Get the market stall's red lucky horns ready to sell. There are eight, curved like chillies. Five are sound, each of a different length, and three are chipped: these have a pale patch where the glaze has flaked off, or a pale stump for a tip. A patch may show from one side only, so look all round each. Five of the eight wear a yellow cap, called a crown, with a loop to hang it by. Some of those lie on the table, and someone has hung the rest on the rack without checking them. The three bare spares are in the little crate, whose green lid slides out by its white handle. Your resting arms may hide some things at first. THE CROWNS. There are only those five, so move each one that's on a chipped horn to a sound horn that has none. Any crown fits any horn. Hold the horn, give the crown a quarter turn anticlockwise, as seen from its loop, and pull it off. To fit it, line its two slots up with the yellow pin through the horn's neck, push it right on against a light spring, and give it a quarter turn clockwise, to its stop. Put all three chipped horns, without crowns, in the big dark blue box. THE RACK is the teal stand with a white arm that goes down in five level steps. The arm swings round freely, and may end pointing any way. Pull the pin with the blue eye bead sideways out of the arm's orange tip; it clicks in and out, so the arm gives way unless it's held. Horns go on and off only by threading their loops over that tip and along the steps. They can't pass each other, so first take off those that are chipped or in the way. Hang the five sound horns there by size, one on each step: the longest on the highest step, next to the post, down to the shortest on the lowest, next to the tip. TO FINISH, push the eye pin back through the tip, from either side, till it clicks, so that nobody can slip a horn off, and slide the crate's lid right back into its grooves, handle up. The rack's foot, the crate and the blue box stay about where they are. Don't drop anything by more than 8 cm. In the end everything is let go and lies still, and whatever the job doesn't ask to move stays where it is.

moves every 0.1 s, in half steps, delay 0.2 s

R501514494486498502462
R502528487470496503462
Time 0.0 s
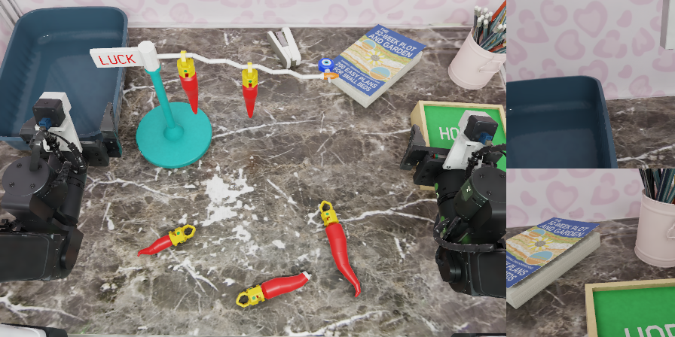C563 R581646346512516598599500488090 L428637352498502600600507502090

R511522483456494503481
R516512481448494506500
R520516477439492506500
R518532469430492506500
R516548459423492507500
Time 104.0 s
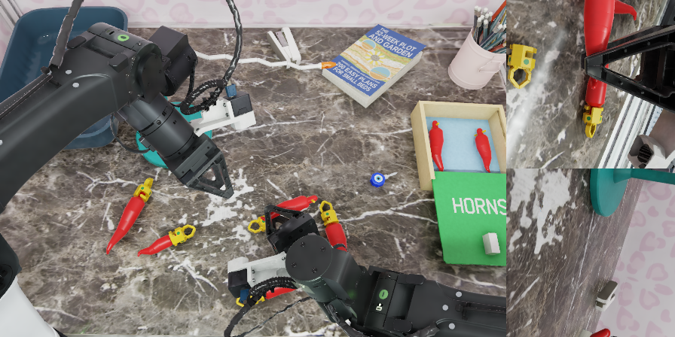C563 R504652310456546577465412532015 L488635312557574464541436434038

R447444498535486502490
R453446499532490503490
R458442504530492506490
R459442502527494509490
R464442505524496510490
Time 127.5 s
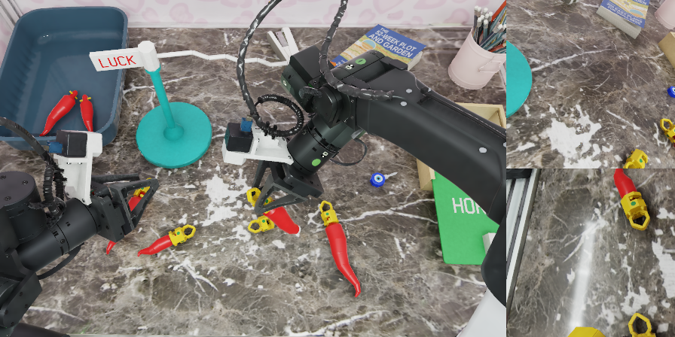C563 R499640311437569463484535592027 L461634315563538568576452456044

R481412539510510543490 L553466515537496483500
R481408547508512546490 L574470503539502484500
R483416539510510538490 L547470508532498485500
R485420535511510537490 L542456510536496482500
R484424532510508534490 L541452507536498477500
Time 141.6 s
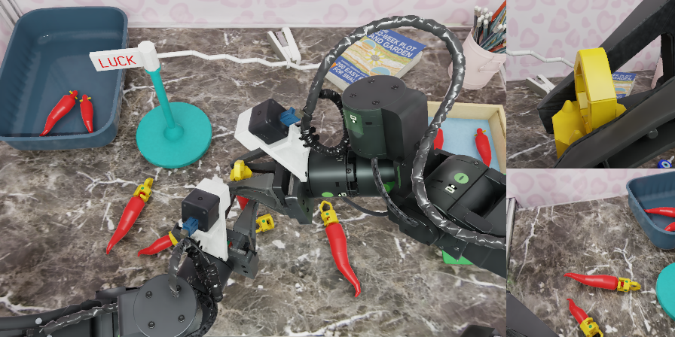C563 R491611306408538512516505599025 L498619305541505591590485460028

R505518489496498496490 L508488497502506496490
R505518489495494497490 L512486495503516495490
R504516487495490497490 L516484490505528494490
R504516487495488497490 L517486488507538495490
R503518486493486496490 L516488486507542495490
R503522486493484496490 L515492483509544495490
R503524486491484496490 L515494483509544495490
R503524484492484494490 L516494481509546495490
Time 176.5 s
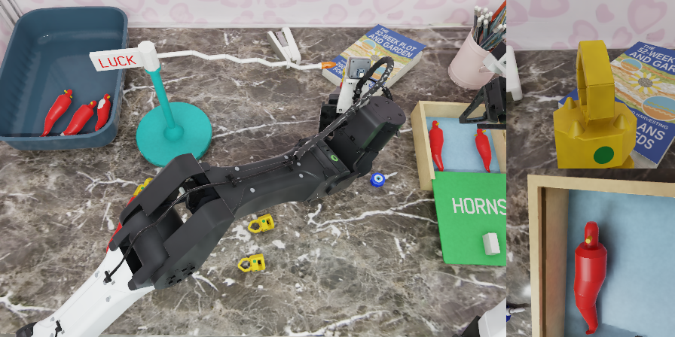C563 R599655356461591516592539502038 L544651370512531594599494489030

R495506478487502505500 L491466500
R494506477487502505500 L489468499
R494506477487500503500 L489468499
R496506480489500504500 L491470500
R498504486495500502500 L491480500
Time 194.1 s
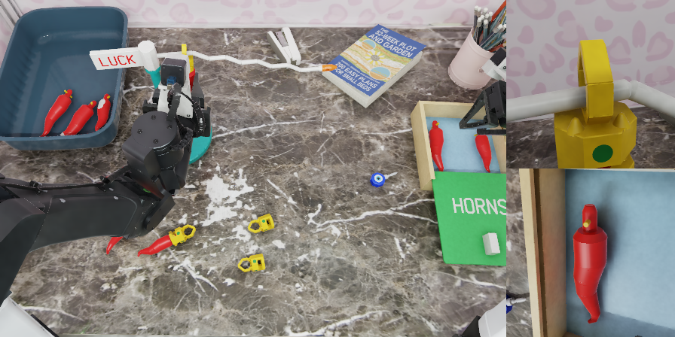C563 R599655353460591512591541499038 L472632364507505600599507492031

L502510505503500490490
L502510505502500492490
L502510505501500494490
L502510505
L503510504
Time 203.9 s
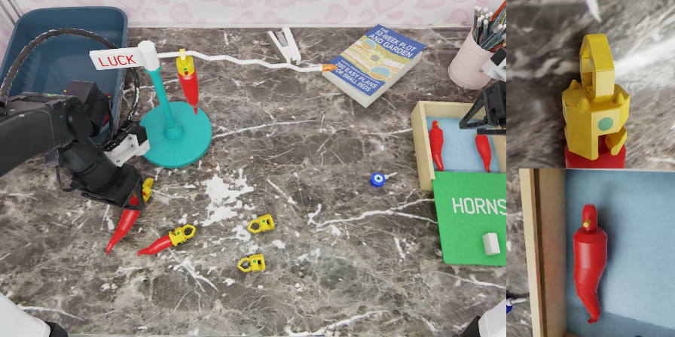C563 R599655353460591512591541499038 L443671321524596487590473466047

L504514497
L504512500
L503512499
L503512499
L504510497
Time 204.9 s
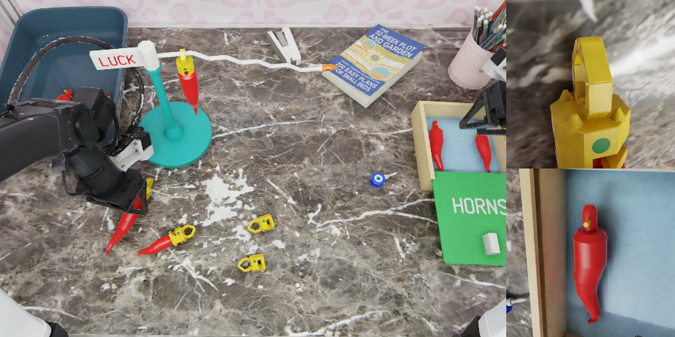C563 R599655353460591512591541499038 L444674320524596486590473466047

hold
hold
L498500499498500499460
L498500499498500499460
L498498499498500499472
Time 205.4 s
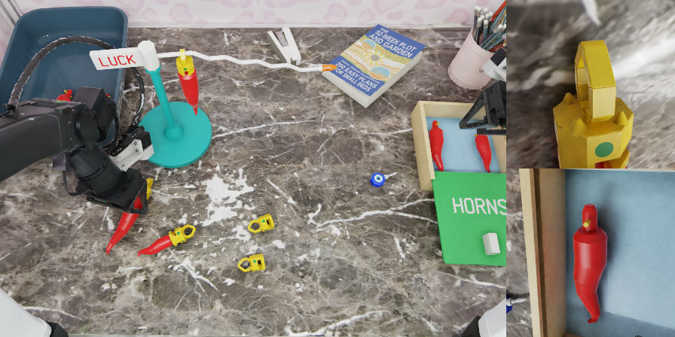C563 R599655353460591512591541499038 L444674320523596486590473466038

L498498499498500499472
L500498500498500499472
L501498498
hold
L499474493496498500490
L499450488493494501490
L528426485504490502490
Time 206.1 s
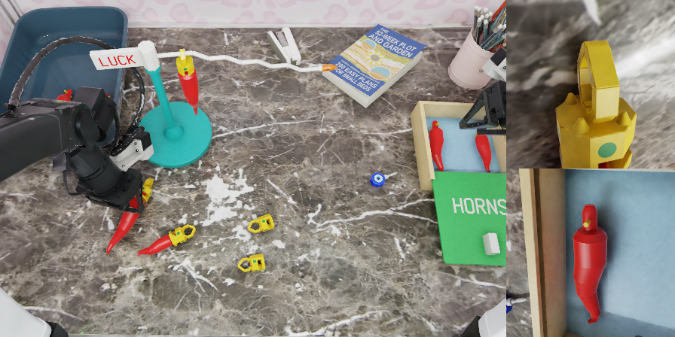C563 R599655353460591512591541499038 L444674320523596486590473467028

L556410485519486503490
L577414480528486503490
L581430475530486502490
L572454471526484502490
L545476486519484503490
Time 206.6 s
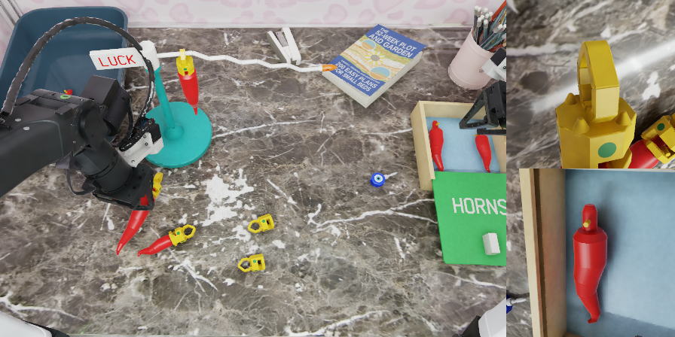C563 R599655353460591512591541499038 L453662317523597492591476467028

L546474494522484500490
L553468493527484500490
L568460484531486500490
L555462493526488497490
L550462498526484497490
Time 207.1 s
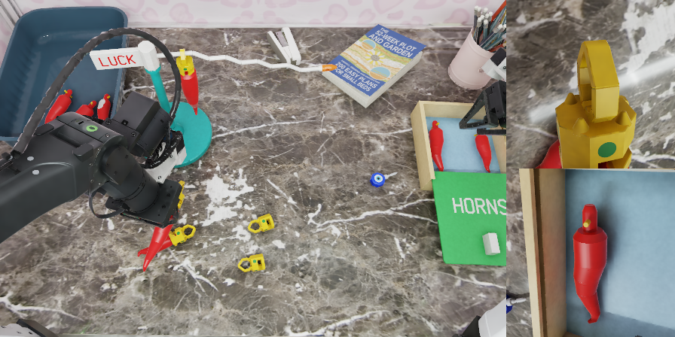C563 R599655353460591512591541499038 L465658309520598501593481468028

L555462498529482496490
L572452491533486496490
L558452500530486493490
L558446509531484491490
L565442508534482490490
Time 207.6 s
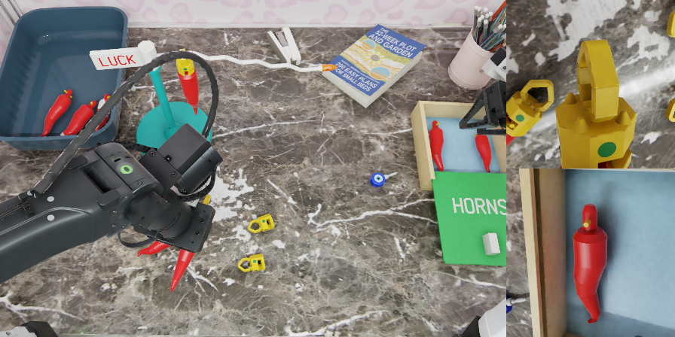C563 R599655353460591512591541499038 L477655301517598509593487466028

L581436498537486489490
L564448502530486488490
L560454505529484492490
L561454503530484493490
L579446494533488492490
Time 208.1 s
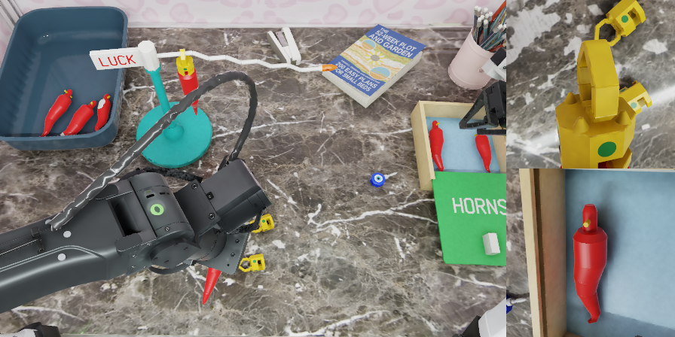C563 R599655353460591512591541499038 L489649296518596521593490466028

L561452499527488491490
L559452507529488490490
L564452511532488489490
L581446509537490489490
L572448509533492487490
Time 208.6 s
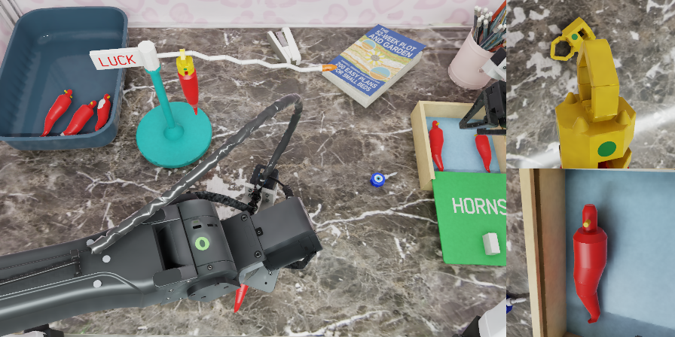C563 R599655353460591512591541499038 L501644292517593533595495468028

L570452530536492486490
L569454550539490484490
L583452561543492481490
L577454551537494478490
L568456565539496479490
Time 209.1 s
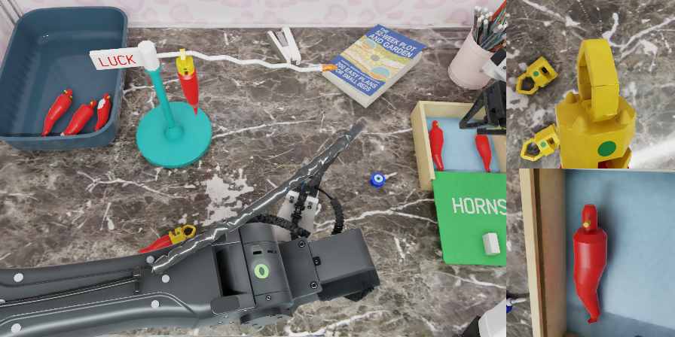C563 R599655353460591512591541499038 L514641293517586547595499468028

L559460580541496480490
L560462596544494479490
L548462584537494480490
L545462589538494481490
L544462591540494482490
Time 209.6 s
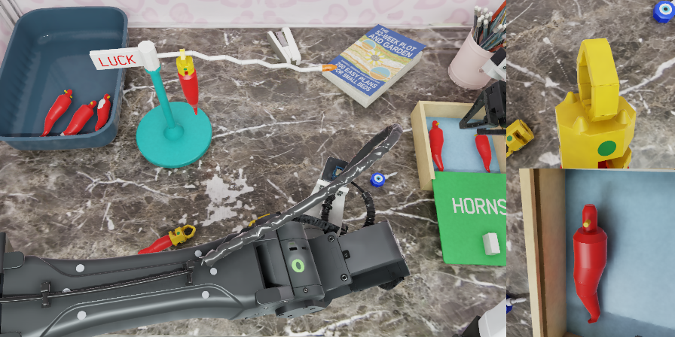C563 R599655353460591512591541499038 L524642303520577561595500468028

L547468604543492481490
L535470582535492484490
L533468583535492484490
L535464587537490483490
L538468599542490483490
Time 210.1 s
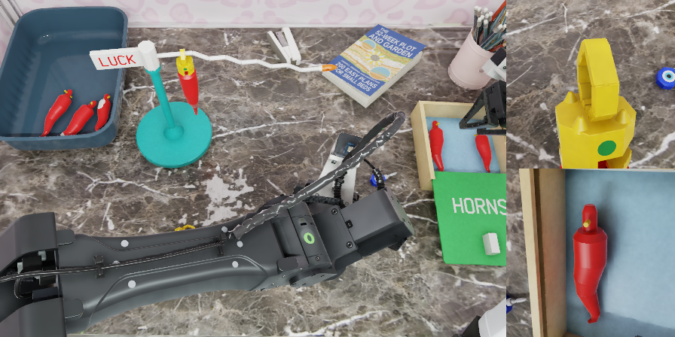C563 R599655353460591512591541499038 L530643317522566572595501470028

L529468581535490484490
L531460582537490483490
L536450585539490479490
L543452599545490477490
L532452580537490480490
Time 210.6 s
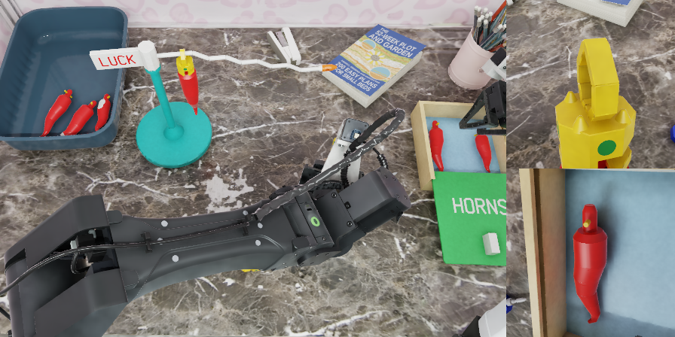C563 R599655353460591512591541499038 L534647330521555581596503472028

L531444582537490478490
L536434585541490476490
L544432600545488471490
L530440579537490476490
L524444579538488477490
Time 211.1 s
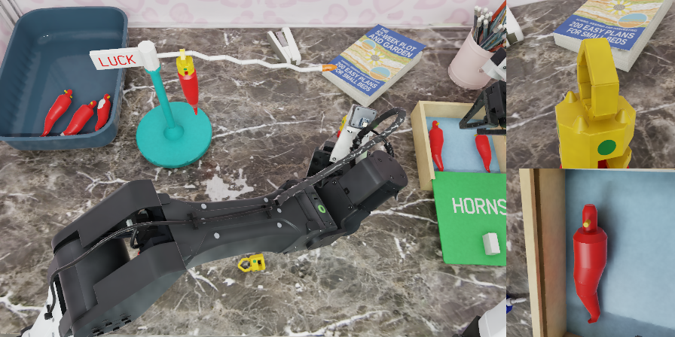C563 R599655353460591512591541499038 L540650344521542588597505475028

L527438580539490475490
L536434589543490472490
L523438571535490475490
L506442561532490476490
L498438553529490477490
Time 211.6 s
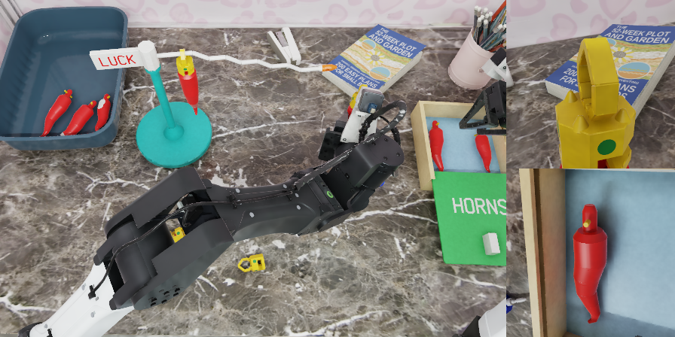C563 R599655353460591512591541499038 L546652358520527594598504478028

L499438551530492475490
L496442545527492478490
L487448531521492479490
L485448517516494481490
L484448510513496482490
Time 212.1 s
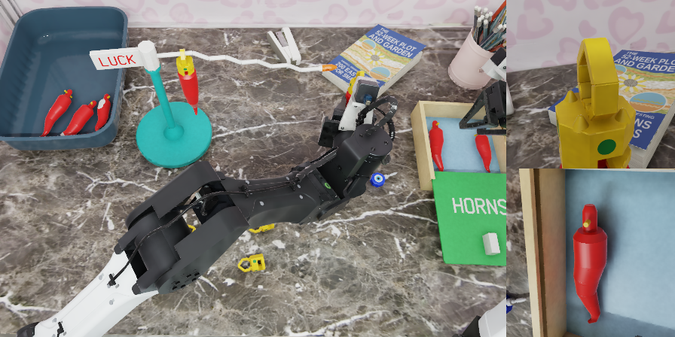C563 R599655353460591512591541499038 L546653367518517597598502481028

L481456506512496486490
L477458506511496487490
L477450506512496486490
L480442508512496484490
L483442507509496487490
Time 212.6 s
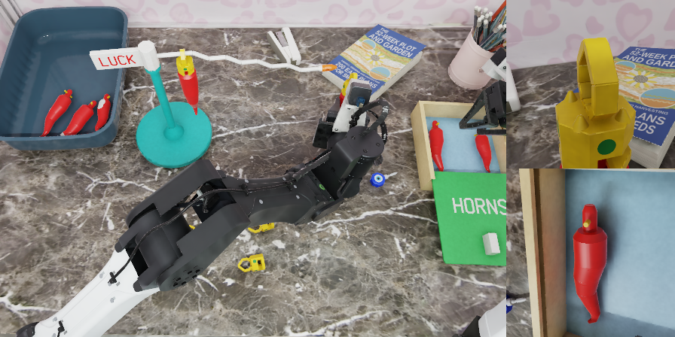C563 R599655353460591512591541499038 L544655367517517597598502482028

L485442508508496488490
L485442508508496488490
L485442508508496488490
L486442506508496488490
L490442506508496488490
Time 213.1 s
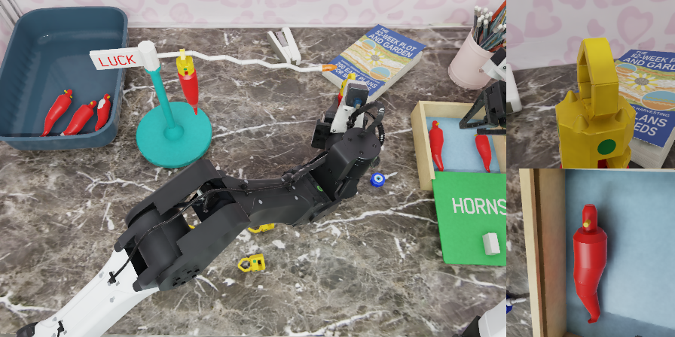C563 R599655353460591512591541499038 L543655367517516597598501482028

L498446504509498487490
L502460501507500490490
L503478499506500492490
L501494498
hold
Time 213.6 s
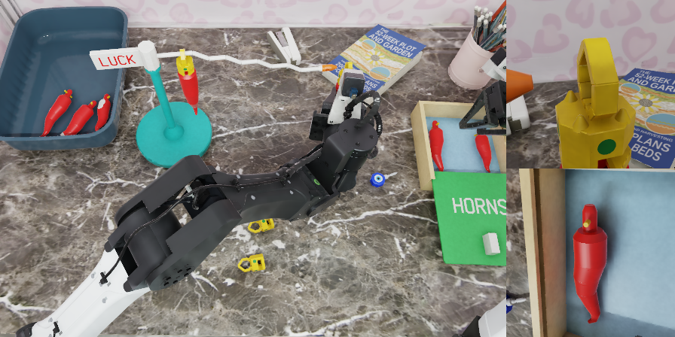C563 R599655353460591512591541499038 L541648369517512598599498484028

L501506498
L501508498
L501508498
L501508498
L500508500
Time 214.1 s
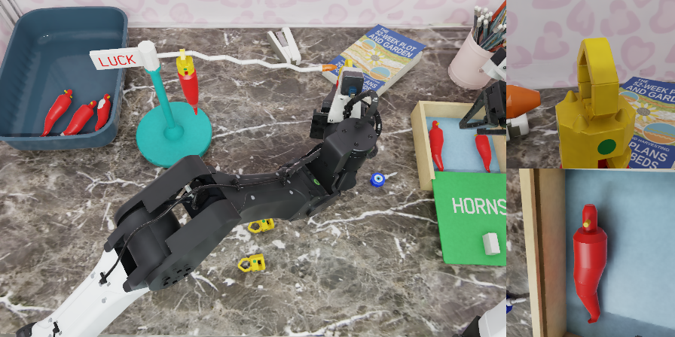C563 R599655353460591512591541499038 L541647369516510598599496484028

L500506500
L500506500
L502506501
L493506501
L487504500
L485502499
L484492501
L484478505503500495490
L482472505504500493490
L486468506505500494490
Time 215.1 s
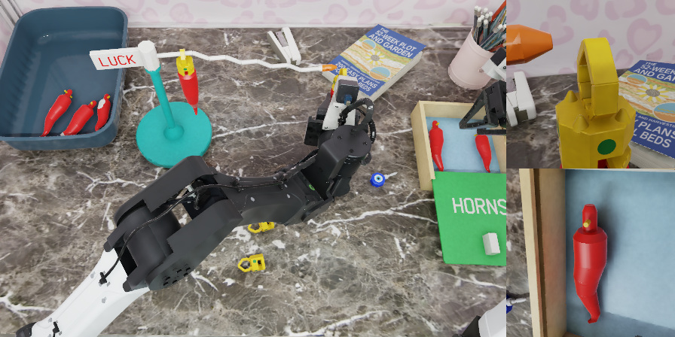C563 R599655353460591512591541499038 L539652368516513598599499484028

L493468505505502494490
L498468504504502493490
L500470504504502493490
L500470504504502493490
L500470504503502495490
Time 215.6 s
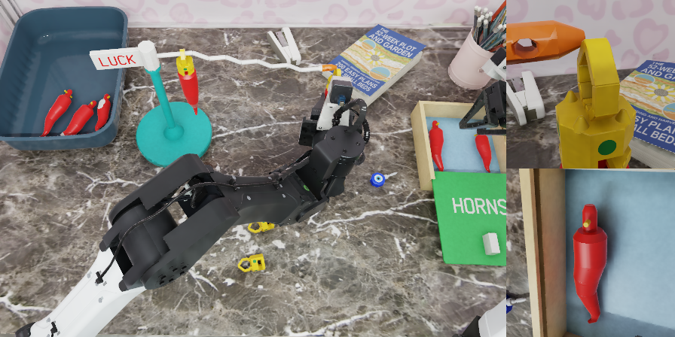C563 R599655353460591512591541499038 L537652368515513598599500485028

L500472504503502495490
L498478504
L498488504
hold
L500510500
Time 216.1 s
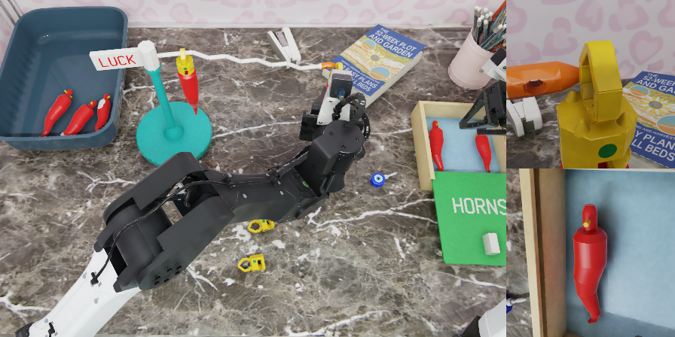C563 R599655353460591512591541499038 L537648368517511598599497484028

L500510500
L500510500
L500510500
L500510500
L500510500
L500510500
L500510500
L500510500
L506508501
L513508502
L519508503
L521508503
L519510507
L513512511
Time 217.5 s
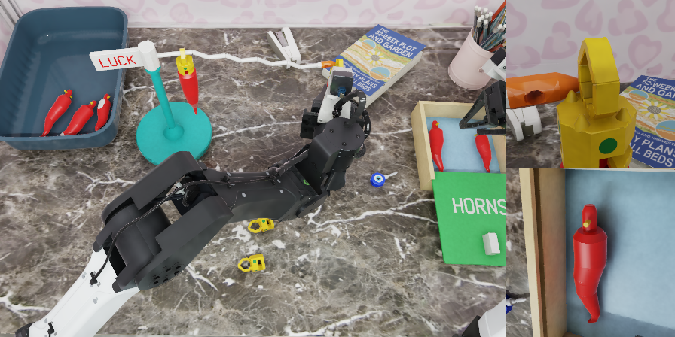C563 R599655353460591512591541499038 L537646369517510598599497483028

L510518512
L508524511
L505526507
L507524504497500505490
L505524503
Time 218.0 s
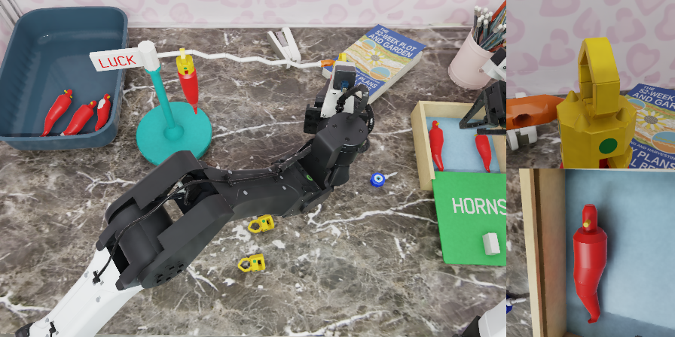C563 R599655353460591512591541499038 L538645370517509598599495484028

L505524503
L507524504
L505520503
L504512502
hold
L502494501
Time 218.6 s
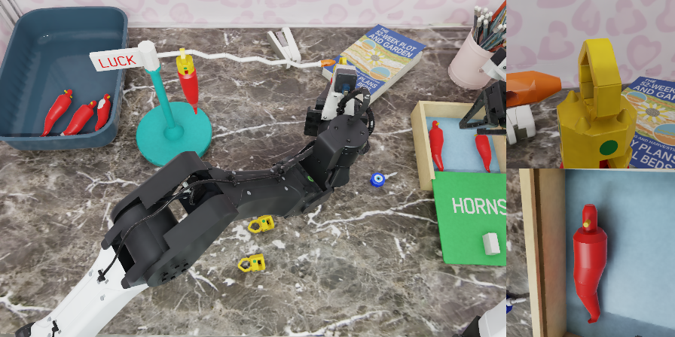C563 R599655353460591512591541499038 L539648371516511598599497484028

L502496501
L501498498
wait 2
L496498500
L490496502
L488496501
L483498503
L479500501
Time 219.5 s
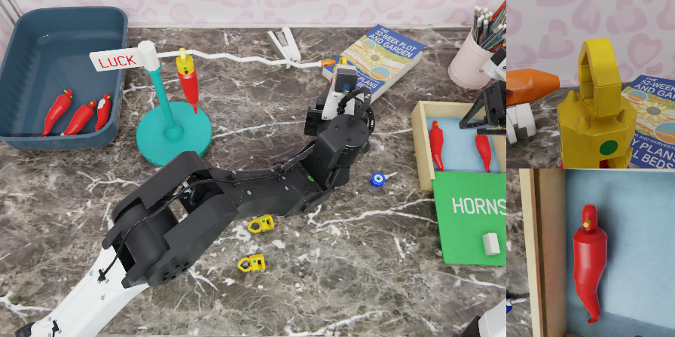C563 R599655353460591512591541499038 L539648371516511598599497484028

L480498499
L487488498
L493478496
L496474496503500495490
L496474496503500495490
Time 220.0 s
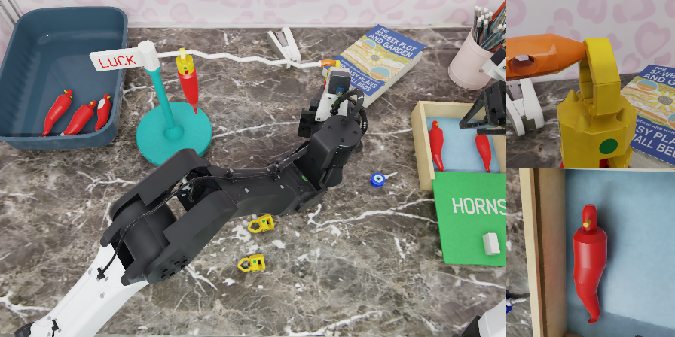C563 R599655353460591512591541499038 L537651372516513598599499484028

L495476497503500495490
L496474496503500495490
L496472498504500493490
L496472500504498493490
L497476501503498495490
L497484501
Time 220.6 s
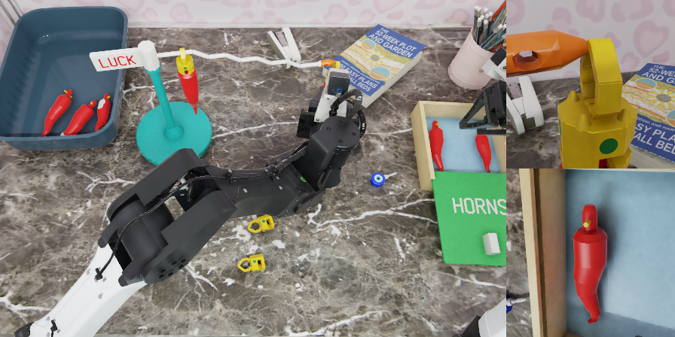C563 R599655353460591512591541499038 L536651371517513598599499483028

L497494501
hold
L497504501
L497504501
L497504501
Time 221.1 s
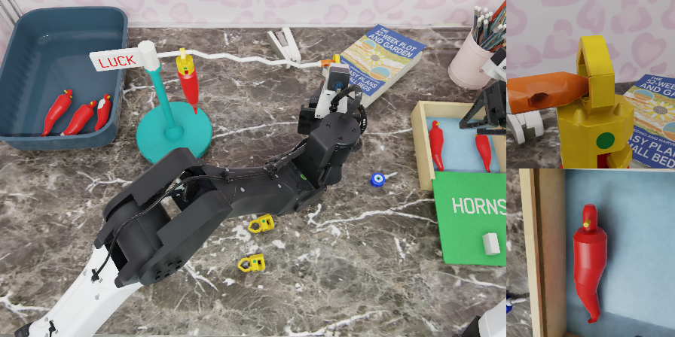C563 R599655353460591512591541499038 L536648371517511598599497483028

L500504500
L500504500
L500504500
L500504500
L500504500
hold
L496502498500494500490
L491502496500486500490
L486500493501490498490
L480496495504494497490
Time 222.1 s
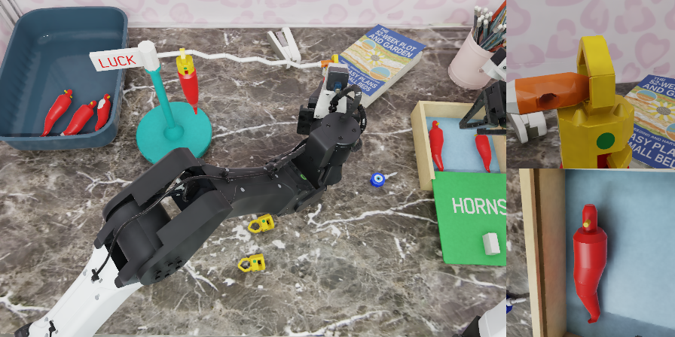C563 R599655353460591512591541499038 L535648371515511598599497485028

L478496491
L474494489
L474490489502504501490
L471492490500504504490
L458496490498504521490
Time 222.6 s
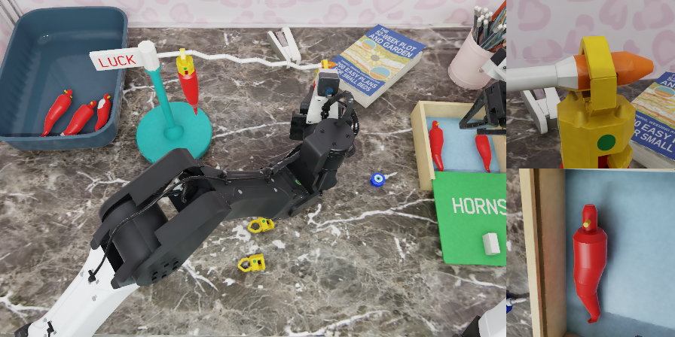C563 R599655353460591512591541499038 L531649370511511599599497490028

L447500490495506538490
L443494490493506550490
L443486490492506556490
L455482491493506541490
L465484489495508524490
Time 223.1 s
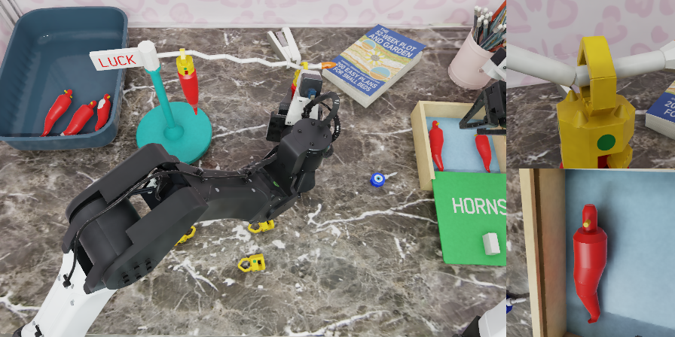C563 R599655353460591512591541499038 L519648368507515599599512492028

L471484490498508513490
L473482491498508508490
L472484493500508504490
L470490492501508503490
L466498492501508503490
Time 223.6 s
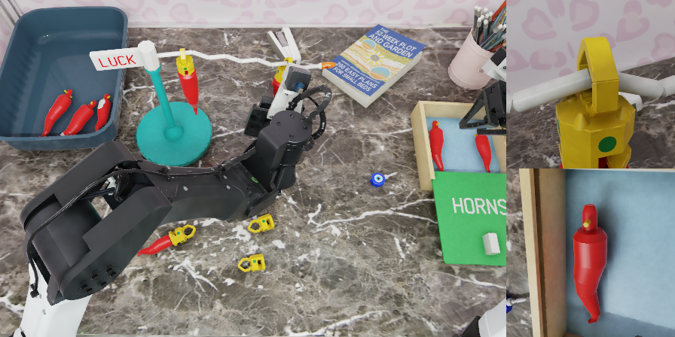C563 R599655353460591512591541499038 L511644367505517598597524491028

L468498493501508503490
L470492492499508502490
L475484492499508502490
L475476492501508503490
L475474492501508503490
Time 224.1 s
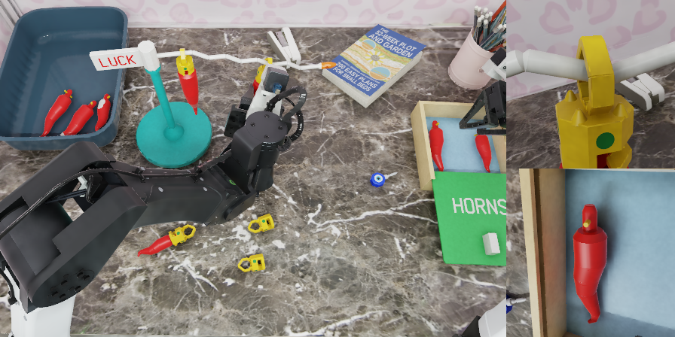C563 R599655353460591512591541499038 L502644366505518598596525491028

L472486493501508503490
L470496492501508503490
L470494494502508501490
L470494494504510502490
L473486496508512502490
